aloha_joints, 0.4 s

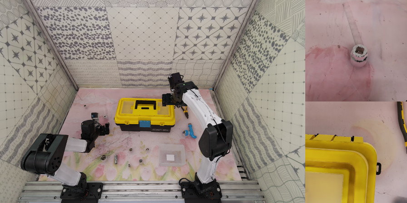R joints 20 104 103 -64 5 16, 413 -175 209, 42 6 -90, 4 -100 -5, 92. L joints -5 90 21 37 -4 -3, 367 282 44, 85 -1 -53, 1 -100 3, 92. Camera -140 -52 873, 65 -1 -76, 0 -100 0
[-0.095, 1.568, 0.369, 0.643, -0.075, -0.057, 1.00, 0.342, 1.812, 1.796, -1.110, 0.085, 0.275, 0.99]

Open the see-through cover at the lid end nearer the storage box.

[-0.095, 1.568, 0.369, 0.643, -0.075, -0.057, 1.00, 0.414, 1.876, 1.937, -1.266, 0.142, 0.400, 1.00]
